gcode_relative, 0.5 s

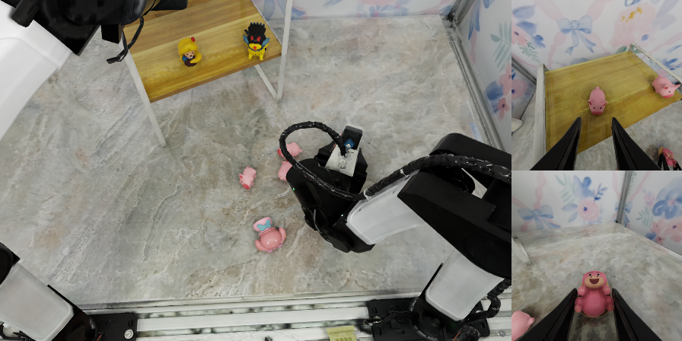R 321 -203 52, 87 -41 -27, -42 -91 2, 46. L 428 111 377, 86 -1 -50, -1 -100 0, 45. Camera -41 -4 701, 45 -2 -89, -5 -100 0

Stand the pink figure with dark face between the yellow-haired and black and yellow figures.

T1 G91 G1 X0.5 Y-0.3 Z0.6 A0.0 B-0.1 C0.2 S42.3
T2 G91 G1 X0.0 Y0.0 Z0.0 A0.0 B0.0 C0.0 S45.1
